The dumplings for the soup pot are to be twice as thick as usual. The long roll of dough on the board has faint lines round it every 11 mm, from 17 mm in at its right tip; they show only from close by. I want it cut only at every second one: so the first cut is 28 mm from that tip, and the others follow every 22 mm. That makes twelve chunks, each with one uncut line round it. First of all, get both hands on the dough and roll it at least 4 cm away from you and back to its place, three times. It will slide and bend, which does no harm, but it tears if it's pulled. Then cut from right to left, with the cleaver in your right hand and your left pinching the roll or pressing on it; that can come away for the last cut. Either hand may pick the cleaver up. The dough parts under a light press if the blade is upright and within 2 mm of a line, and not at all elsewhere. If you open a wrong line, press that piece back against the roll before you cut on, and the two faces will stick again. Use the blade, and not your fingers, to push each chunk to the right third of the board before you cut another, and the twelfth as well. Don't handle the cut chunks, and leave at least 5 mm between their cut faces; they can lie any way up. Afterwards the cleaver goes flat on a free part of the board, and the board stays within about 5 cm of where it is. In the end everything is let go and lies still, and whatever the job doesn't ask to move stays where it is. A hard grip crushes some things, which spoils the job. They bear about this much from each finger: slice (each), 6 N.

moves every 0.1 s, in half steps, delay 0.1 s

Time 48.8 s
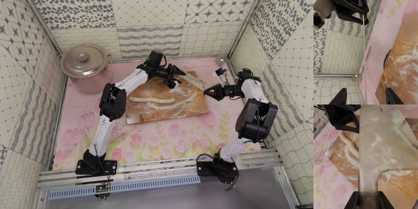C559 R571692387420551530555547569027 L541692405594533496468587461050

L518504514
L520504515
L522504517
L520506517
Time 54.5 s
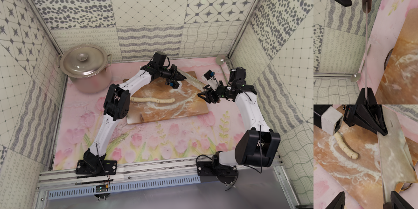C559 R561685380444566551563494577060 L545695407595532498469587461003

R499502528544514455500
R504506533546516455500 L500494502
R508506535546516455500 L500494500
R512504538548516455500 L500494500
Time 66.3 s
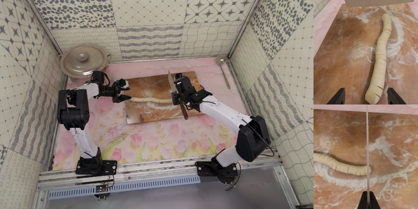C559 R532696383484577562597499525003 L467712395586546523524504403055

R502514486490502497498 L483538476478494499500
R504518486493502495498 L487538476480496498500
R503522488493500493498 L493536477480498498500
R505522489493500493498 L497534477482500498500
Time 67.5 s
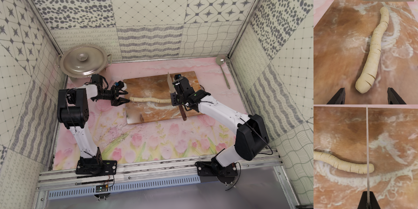C559 R531698382484578560597500525003 L464717392586547520526494404055

R509506495
R506502499 L500496502
R504500499 L500496504
L500498502
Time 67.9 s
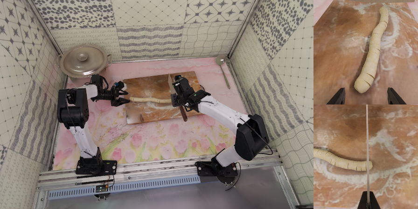C559 R532699381486579559597499524003 L464717391586547520526494404055

L500498502
L500498502
L500496502
L500496502
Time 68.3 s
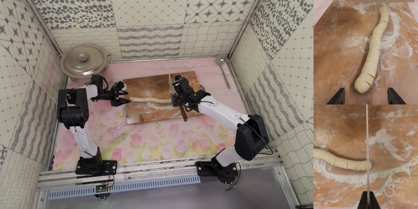C559 R532699381486579559597499524003 L464717391586547520526494404055

R495498505 L503502504502500500495
R489496509502502500498 L507506505500500500495
R484498512504502502498 L515516508
R478498515504504502498 L521526507
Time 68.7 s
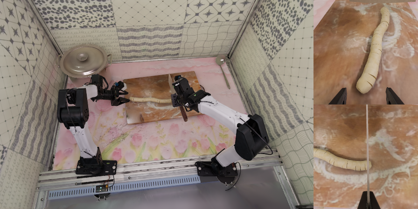C559 R531700381487580559597497525003 L464717392586547522526496404051

R480494518505504505498 L518528504
R482490518505504505498 L520530502496500501487
R484484518507504507498 L518528504498498502487
R484484518507504507498 L518526504498498502492
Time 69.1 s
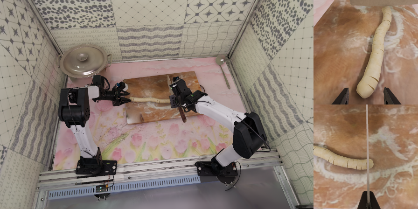C559 R530702381488580558597496525003 L466720393586546522527495404039

R482486518507504507498 L518530504
R482488516507504507498 L515530506
R482488516507504507498 L513528506
R484488514505504507498 L512526503
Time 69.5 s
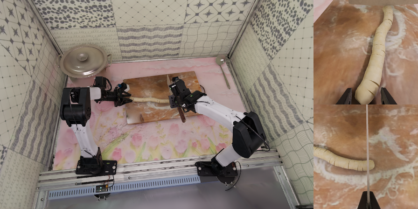C559 R529702381488580559597496525003 L468722393586545522527495404038

R486490514505504507498 L512524503
R488492515505504507498 L508520503
R488490515505504507498 L506518501
R488490513505502507498 L504518500
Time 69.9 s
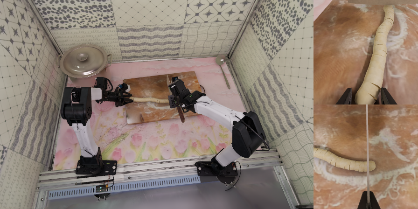C559 R529702381488579560597497524003 L469723394587545522527495404038

R491492511503502504498 L504518500
R491492511503502504498 L504518499
R491492509 L504516499
R493490509 L502510500
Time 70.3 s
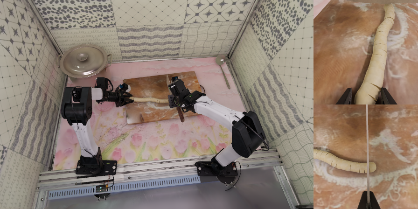C559 R528702382488579560597497524003 L470724394586546521527494404038

R493488507 L500506502
R495488507 L498502502
R497492506
R500496502
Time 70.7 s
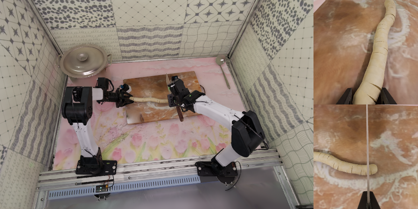C559 R527701383487578561597498523003 L470725394585547522527494404038

hold
hold
L500498502502500500495
L500498502502500500495
L500498500500500500495
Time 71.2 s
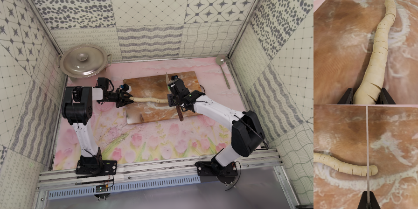C559 R527701383487578561597498523003 L470725394585547522527494404034

L500498500500500500495
L500498500500500500495
L500500500500500500495
L500498500500500500495
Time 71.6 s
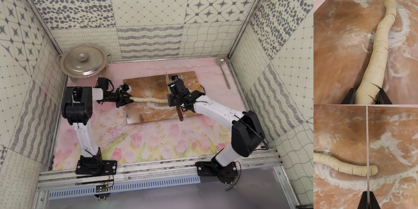C559 R527701383487578561597498523003 L470725394585547522527494404029

L500498500500500500495
L500498500500500500495
L500498500500500498495
L500498500500500500495
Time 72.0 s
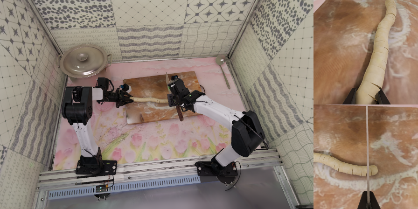C559 R527701383487578561597498523003 L470725394585547522528495404026

L500498500500500500509
hold
hold
hold
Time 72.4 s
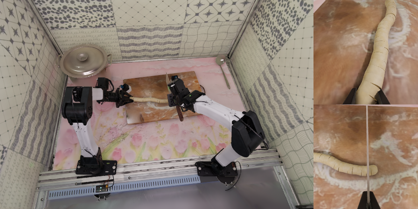C559 R528701383487578561597498523003 L470725394585547522528495404026

hold
R498504500
R498508500
R496512500
R496516500
R496520500
R496522500
R498524498
R499524496
R501524494
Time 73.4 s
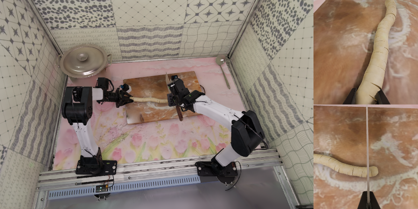C559 R527701383486577562597499523003 L470725394585547522528495404026

R501522494
R501524494
R501524494
R501520494
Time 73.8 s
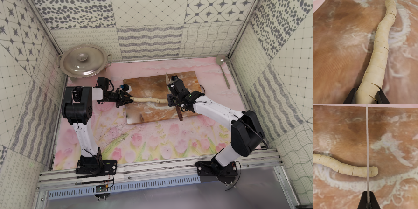C559 R527702383487578562597498523003 L470725394585547522528495404026

R498510498
R500506498
R500506498
R500504498
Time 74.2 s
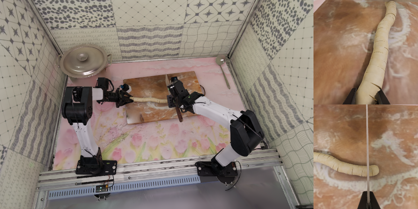C559 R527703383487577562597498523003 L470725394585547522528494404026

R502504498
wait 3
R500506498
R500510498
R500512498
R502514498
